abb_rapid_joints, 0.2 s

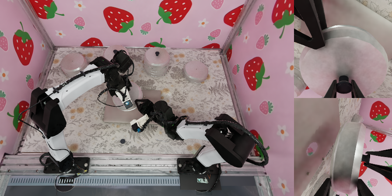R joints 48 82 24 38 2 -105, 268 -22 120, 66 67 -34, 4 42 91, 42. L joints -39 106 96 -66 2 115, 311 49 153, 16 -19 -97, -41 88 -24, 23. Camera -144 -49 891, 50 -1 -87, 0 -100 2
T_ROB_R: MoveAbsJ [48.4,81.6,23.6,38.1,2.1,-104.6], vmax, fine, tool0;
T_ROB_R: g_MoveTo 41.6;
T_ROB_L: MoveAbsJ [-39.2,106.3,95.8,-65.6,2.2,115.2], vmax, fine, tool0;
T_ROB_L: g_MoveTo 23.3;

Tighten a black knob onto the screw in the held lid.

T_ROB_R: MoveAbsJ [48.4,81.6,23.3,38.6,2.0,-104.5], vmax, fine, tool0;
T_ROB_R: g_MoveTo 27.4;
T_ROB_L: MoveAbsJ [-39.0,105.6,96.9,-67.0,2.4,116.4], vmax, fine, tool0;
T_ROB_L: g_MoveTo 16.0;
